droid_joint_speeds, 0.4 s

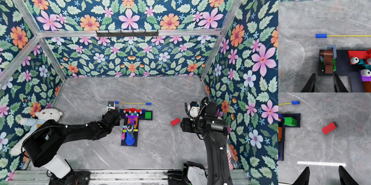R joints -13 54 53 -64 -17 -6, 217 -306 179, 45 18 -87, -1 -98 -21, 50. L joints -43 95 41 10 -32 -26, 348 104 70, 80 -3 -60, -5 -100 -2, 31. Camera -119 -67 883, 62 1 -78, 0 -100 -1

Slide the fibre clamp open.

[0.00, 0.00, 0.00, 0.00, 0.00, 0.00, 0.46, 0.01, 0.03, 0.00, 0.04, 0.01, 0.01, 0.68]
